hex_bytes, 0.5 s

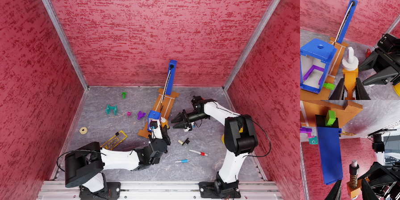R 146 736 432, -91 36 -20, 18 -9 -98, 30. L 79 699 389, 32 16 94, 89 -39 -24, 15. Camera 893, 1 77 64, 100 -1 0

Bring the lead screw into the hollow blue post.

7FD7FF802800800800AA880A8068007F780B7F0FFF
